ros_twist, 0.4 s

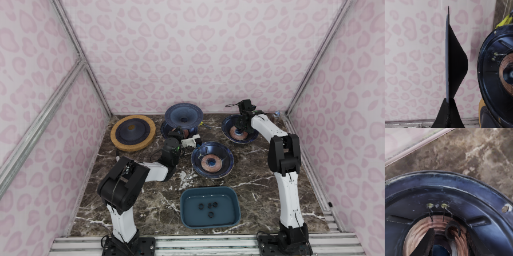R 580 -251 64, 48 -17 -86, -45 -89 -7, 37. L 470 115 194, 99 -13 -6, -6 0 -100, 2. Camera -118 65 906, 64 -1 -77, -2 -100 0

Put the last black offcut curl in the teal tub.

right_twist: {linear: {x: 0.001, y: -0.001, z: 0.000}, angular: {x: 0.00, y: 0.00, z: -0.01}}
right_gripper: {position: 0.015}
left_twist: {linear: {x: 0.000, y: 0.000, z: 0.000}, angular: {x: 0.00, y: 0.00, z: 0.00}}
left_gripper: {position: 0.001}
